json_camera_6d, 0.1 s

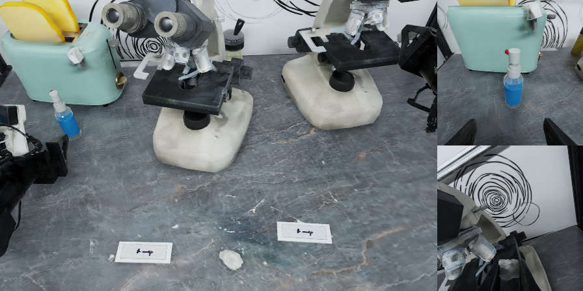R 348 -201 612, -6 -74 67, 91 22 34, 23. L -333 -10 653, 4 -58 82, 100 1 -4, 72. Camera 553, -2 -66 -75
{"right": {"position": [0.348, -0.201, 0.612], "rotation": [0.400, -0.630, -0.665, 0.914, 0.224, 0.338], "gripper": 0.023}, "left": {"position": [-0.333, -0.010, 0.653], "rotation": [-0.012, -0.816, -0.578, 0.999, 0.012, -0.039], "gripper": 0.072}}

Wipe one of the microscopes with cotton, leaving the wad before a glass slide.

{"right": {"position": [0.348, -0.185, 0.627], "rotation": [0.413, -0.650, -0.638, 0.908, 0.238, 0.346], "gripper": 0.015}, "left": {"position": [-0.333, -0.010, 0.652], "rotation": [-0.013, -0.817, -0.577, 0.999, 0.012, -0.040], "gripper": 0.072}}
